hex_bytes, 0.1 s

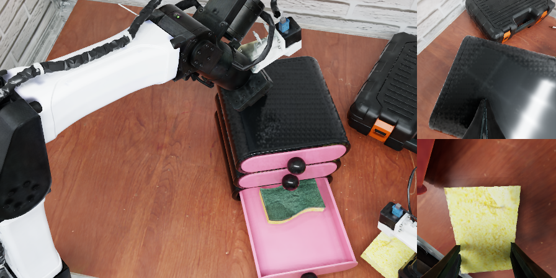R 361 734 196, -11 99 8, 75 3 66, 64. L 95 566 458, 56 79 27, 43 0 -90, 0. Camera 766, 1 84 54, 100 -1 0

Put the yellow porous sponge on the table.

7FA800820800800800BE4800800800800800800FFF
